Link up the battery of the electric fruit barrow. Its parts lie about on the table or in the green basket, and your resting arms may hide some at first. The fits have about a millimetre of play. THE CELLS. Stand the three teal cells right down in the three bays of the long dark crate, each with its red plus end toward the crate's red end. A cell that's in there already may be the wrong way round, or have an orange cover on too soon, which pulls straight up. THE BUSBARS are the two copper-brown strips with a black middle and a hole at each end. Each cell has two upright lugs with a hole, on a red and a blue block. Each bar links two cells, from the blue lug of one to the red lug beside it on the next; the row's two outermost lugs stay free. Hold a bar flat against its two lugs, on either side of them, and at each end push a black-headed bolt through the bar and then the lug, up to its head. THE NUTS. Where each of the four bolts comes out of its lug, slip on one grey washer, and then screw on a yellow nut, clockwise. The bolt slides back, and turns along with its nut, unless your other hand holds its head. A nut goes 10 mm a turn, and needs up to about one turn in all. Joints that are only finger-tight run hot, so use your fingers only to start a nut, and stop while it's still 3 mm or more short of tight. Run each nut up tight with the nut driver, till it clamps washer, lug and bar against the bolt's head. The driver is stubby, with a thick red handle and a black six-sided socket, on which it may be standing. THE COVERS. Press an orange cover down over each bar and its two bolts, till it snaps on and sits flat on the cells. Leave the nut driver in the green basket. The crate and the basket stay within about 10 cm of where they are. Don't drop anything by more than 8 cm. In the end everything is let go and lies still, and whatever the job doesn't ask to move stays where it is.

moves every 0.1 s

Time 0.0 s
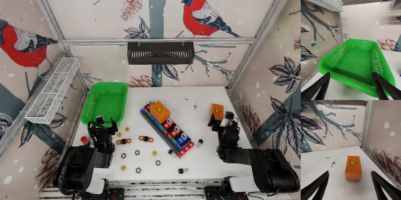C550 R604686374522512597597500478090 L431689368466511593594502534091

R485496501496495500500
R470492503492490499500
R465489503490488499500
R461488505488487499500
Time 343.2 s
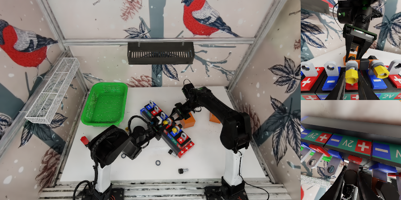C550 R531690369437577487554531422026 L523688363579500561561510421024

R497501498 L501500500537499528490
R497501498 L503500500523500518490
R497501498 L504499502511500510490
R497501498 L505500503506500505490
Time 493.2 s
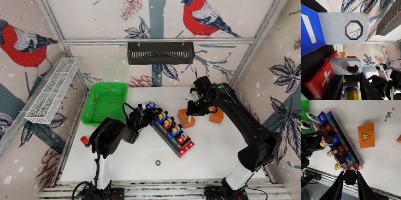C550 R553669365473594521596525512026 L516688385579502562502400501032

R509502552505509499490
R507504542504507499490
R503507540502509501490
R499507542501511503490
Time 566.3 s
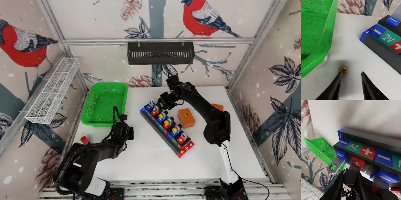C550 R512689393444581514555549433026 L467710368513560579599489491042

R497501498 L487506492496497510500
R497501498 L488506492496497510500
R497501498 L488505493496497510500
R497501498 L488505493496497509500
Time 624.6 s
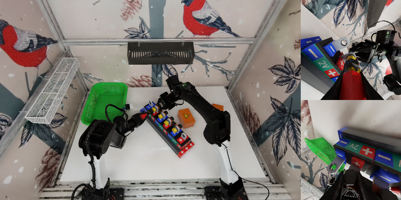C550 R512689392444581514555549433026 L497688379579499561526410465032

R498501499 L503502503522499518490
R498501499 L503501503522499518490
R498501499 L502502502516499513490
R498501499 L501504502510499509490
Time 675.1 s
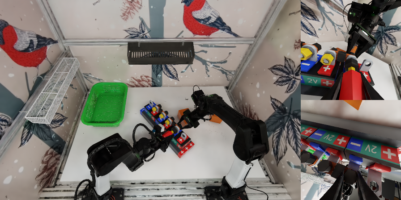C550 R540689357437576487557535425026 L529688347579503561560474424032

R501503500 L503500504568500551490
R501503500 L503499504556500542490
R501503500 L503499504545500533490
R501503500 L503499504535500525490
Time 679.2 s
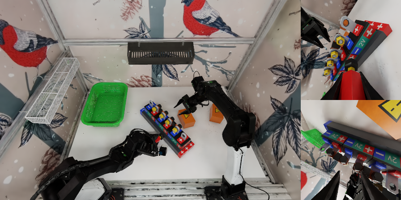C550 R537681380431573496555548432042 L511692342567544560500580440032

R468497531504495514500 L486514501481491508490
R466501529504495515500 L485517499480491509490
R466504529504495516500 L484517499480491509490
R465505529504495517500 L483517499481490509490
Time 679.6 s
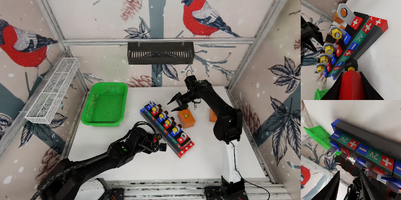C550 R528686389425565494553555435042 L508694343560558556499570429032

R465504530504495517500 L483517499481490509490
R475498521503496514500 L487516498485492508490
R485491511502497511500 L486518498482491509490
R494485503501498508500 L483522498479489511490
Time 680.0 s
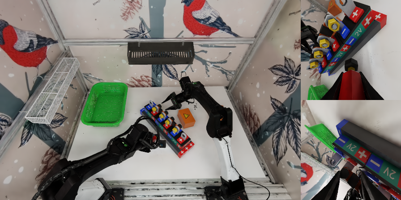C550 R521691394419559492550560438042 L505695343552568551499561420032

R497482502502499506500 L480522499476486513490
R498484502501499505500 L478523498475485514490
R498487501501499505500 L477524495474485515490
R499489501501500504500 L475526493473484516490
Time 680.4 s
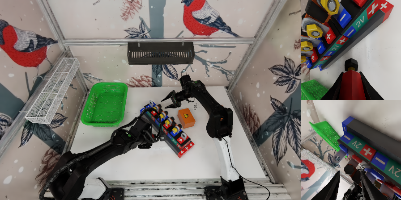C550 R520687395417556493548564439042 L502697345539582542503544410032

R500496499 L473525492473484516490
L473524491473484517490
L472523490473484517490
R501498499 L473523489474484517490
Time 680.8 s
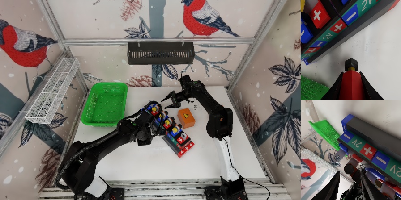C550 R520687395417555492547563438042 L497701346524593528511526404032

R501497500 L472523487474483518490
R501496500 L471523486474483518490
R501495500 L476519486480487515490
R501495500 L479519486484490512490
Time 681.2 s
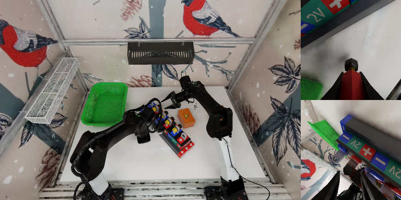C550 R520688395417555492547563438042 L493705346511599513521510403032

R500494500 L484519485488493510490
R500493500 L487519489490494508490
R500494500 L488519492491494508490
R501496501 L489518493492495507490
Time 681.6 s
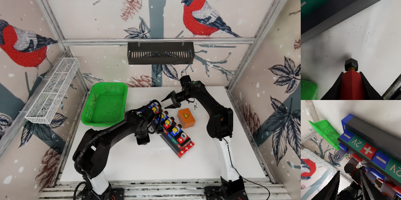C550 R520687394416554492547564439042 L491708344507599508524506403032

L489518493492495507490
L490518493492495507490
L490515493493496506490
L491512493494496506490
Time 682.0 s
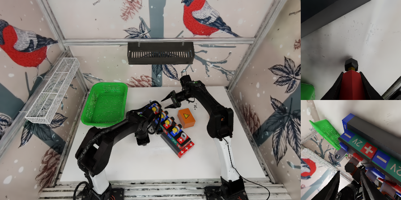C550 R520686394416554493547564439042 L490710344505600505525504403032

L491509494495496505490
L492509493495497505490
L492509493495497505490
L492509493495497505490
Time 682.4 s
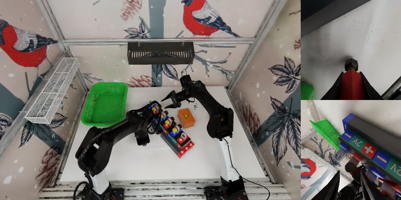C550 R520686395416554493547564439042 L490711344505600505526503404032

L493508494495497505490
R500502500 L494505495496498504490
R500503500 L496502496498499502490
R500503500 L498499498
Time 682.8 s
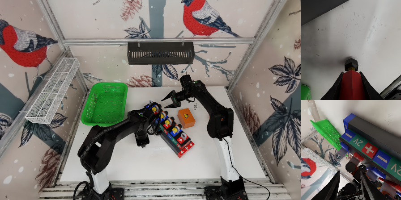C550 R520686395416554493547564439042 L489713343501600501528501404032

R500503500
R500503500
R500503500
R500503500
R500503500
R500502500
R500502500
R500502500
R500502500
R500502500
hold
R500502500
R500502500
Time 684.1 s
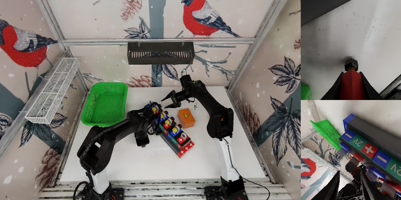C550 R520686395416555493547564439042 L489712343501600501528501404032

R500502500
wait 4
L500503501499501501490
L501506500
L501509500
L501512500499502502490
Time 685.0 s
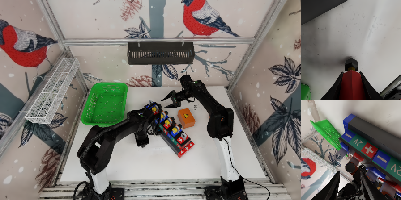C550 R520686395416555493547564439042 L488713343501600501528501404032

L502515500498502503490
L502515500498502503490
L502517500498502503490
L502518500498501502490
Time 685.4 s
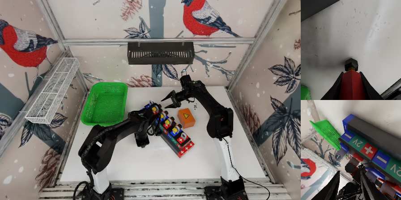C550 R520686395417555493547564439042 L488714343500600501528501404032

L501519500
L501520499
L500500500500500500490
L500500500
L500500500
hold
R496502499498500503500 L502500500500501500527
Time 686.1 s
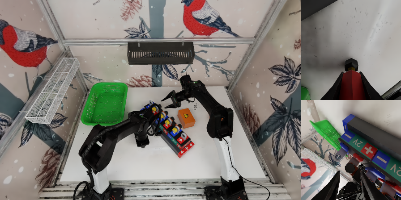C550 R520686395416555493547564439042 L488715343500600501528501404033

R491504498496500506500 L502500500500501500527
R488506496496500506500 L502500500501501500525
R486505495496500505500 L502500500
R482500495499500504500
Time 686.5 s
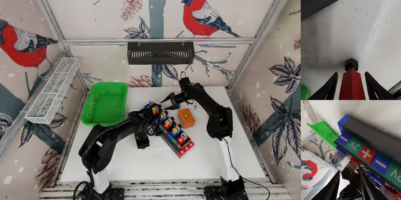C550 R518691394415553492545562435042 L488715343500600502528501404058

R480496494501499504500
R484494495501499504500 L500487500
R490489496502499504500 L499474499499500500500
R492487496502499503500 L499463499
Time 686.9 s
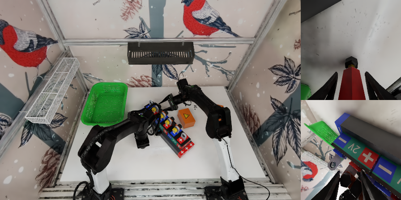C550 R516693394415552492544561434042 L488712344500600502528502404058

R492487496502499503500 L500456500
R492487495503498503500 L499456498499499499500
R492487495503498503500 L496459496498499499500
R492487496503498503460 L498465501502497493500
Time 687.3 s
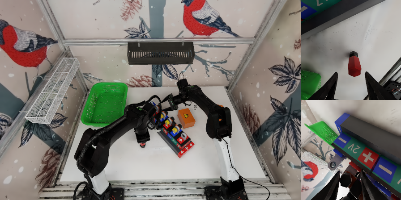C550 R516693395415552493543562434032 L489699345503600505528504404058

R492487496503498503460 L501471507506496486500
R493488493501498502479 L504477513510495481500
R495489491 L508482516512496478500
R495490491 L513486520514497477500
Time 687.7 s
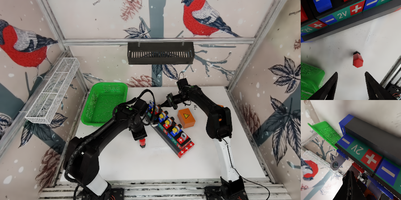C550 R515692395414551494543564436000 L487691348517597516535509407058

R495490492 L516486523515499476500
R494491492499498502500 L518484526518500475500
R493493491499498502500 L518482528520501475500
R492494491498498502500 L519482530521502475484
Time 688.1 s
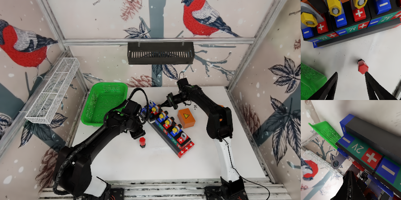C550 R516691395415552495543564436000 L488689353534589531540516410055

R491494491498498502500 L519481531522503476484
R491495491498497502500 L519481532524504476491
R491495491498497502500 L519480532525505477500
R491495491499497502500 L519479532527506477500
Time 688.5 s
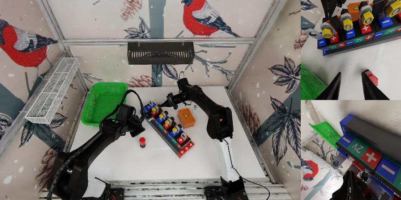C550 R516691395415552495542564436000 L490689359550574545544523413043

R491495491499497502500 L519478533529506478500
R491495491499497502500 L518478532530507478500
R491495491498497503500 L517477532531508479500
R491495491498497503500 L517478532532509480500
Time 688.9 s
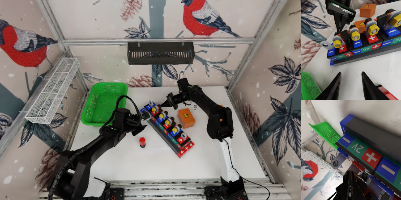C550 R516691395415552495543564436000 L492689365561556556546533418043

R491495491498497503500 L516484531532510482500
R491495491498497503500 L515486528532510484500
R491495491498497503500 L513483527534511485500
R491495491498497503500 L513479525536511486500
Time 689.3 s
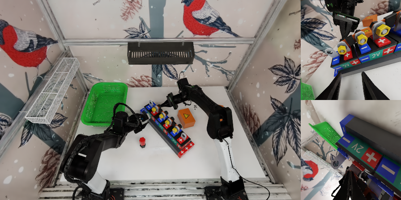C550 R516691395415552495542564436000 L495692374571531563546546424043

R491495491498497503500 L513479523536511486500
R491495491498497503500 L510478514529509490500
R491495491498497503500 L512477510524508492500
R491495491498497503500 L513473508521507493500
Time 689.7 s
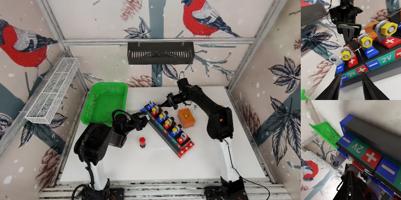C550 R516691395415552495542564436000 L497692379577514563546557431043

R491495491498497503500 L514480509517506495500
R491495491499497503500 L511489507512505496500
R491495491499497503500 L510492506508503497500
R491495491498497502500 L510493505506503498500
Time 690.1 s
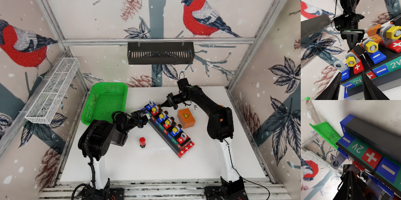C550 R516691395415552496542564436000 L499688382579504562546563437043

R491495491498496502500 L512494506505502498500
R491495491498496502500 L512497507504502499500
R491495491498496502500 L511500507503501499500
R491495491498496503500 L508501506
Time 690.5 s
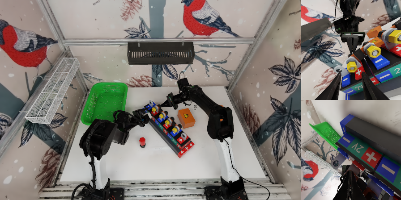C550 R516691395415552496542564436000 L502687383580502560545564438043

R491495492498496503500 L505502504
R491495492498496503500 L504502504
R491495492498496503500 L503502504
R491495492498496503500 L503502503
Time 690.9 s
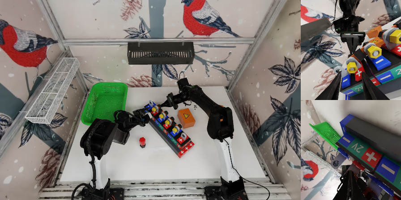C550 R516691395415552496542564436000 L502687383580502561545564438043

R491495492498496503500 L503501502
R491495492498496503500 L502499501
R491495492498496503500 L501497501
R491495492498496503500 L500498501
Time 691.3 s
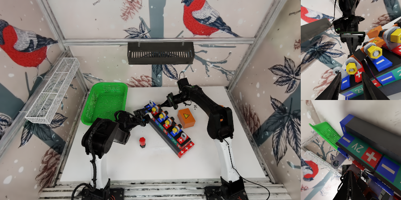C550 R516691395415552496542564436000 L503687384580501560545565439043

R491495492499496503500
R491495492499496503500
R491496492498496503500
R496497496499497502540
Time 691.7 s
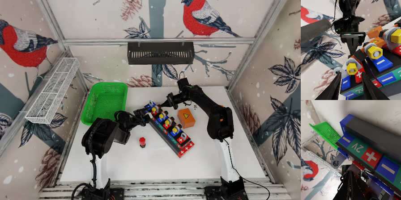C550 R516691395415552496542564436007 L503687384580500560546565439043

R501499500500498501540
R501500499499498501528
R505503504
R516501512
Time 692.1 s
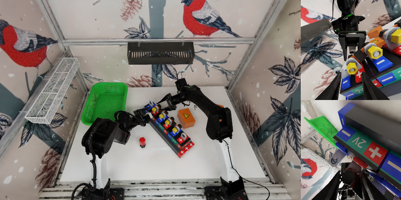C550 R513690392414551492544564436041 L503687384580500560546565439043

R521500513
R524498514
R525500515501503499500
R522504515501503499500
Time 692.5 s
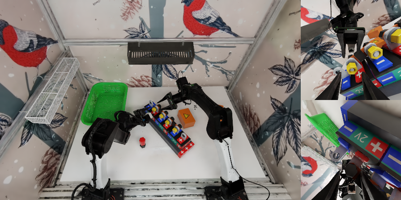C550 R514686391414550490544564437041 L503687384580500560546565439043

R525504516503502496500
R527500518506501494500
R525502519506501494500
R523517518502502494500
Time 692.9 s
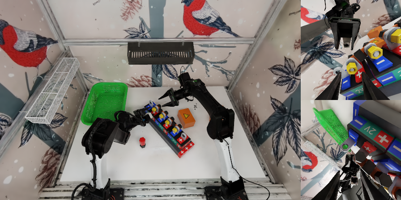C550 R515677391413549491545569443041 L503687384580500560546565439043

R522533516498503493500
R521538517496504493500
R521534518498505493500
R520529519499505494500
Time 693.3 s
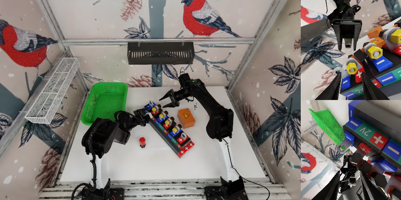C550 R517681392415551490547566441041 L503687384580500560546565439043

R518525518500505495500
R511518512500503496500
R503508506
R498500501
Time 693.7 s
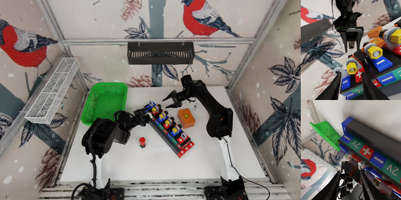C550 R521687396417555493547563439041 L503687384580500560546565439043

R497496500
R498496499
R499497499
R499497500
R499497499
R499497499
R499498499
R500498500
R500498499
R500498499
R500498500
R500498499
R499498500
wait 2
R492499496500499501500
R486499493
R485500492
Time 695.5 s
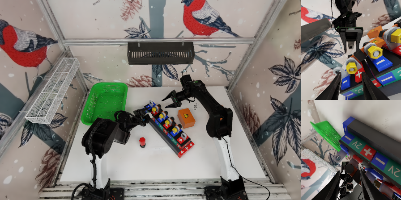C550 R520688395417555492548564439041 L503687384580501560546565439043

R483500491499499501500
R485495493
R488493495
R490493496
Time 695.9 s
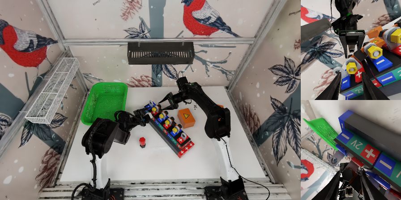C550 R516690393417555490548563439041 L503687384580501560546565439043

R490493496
R490495496
R490496496
R492495497
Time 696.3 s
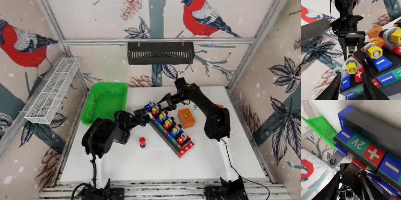C550 R513690392416554490548563439041 L503687384580501560546565439043

R495494498
R498494498
R500494498
R500493498
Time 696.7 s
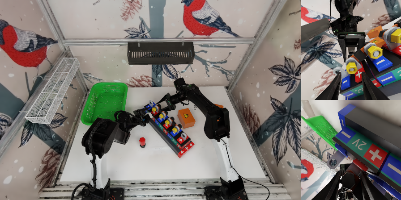C550 R512691392416554490547563439041 L503687384580501560546565439043

R500493498
R500493499
R499496499500500500460
R499500499500500500460
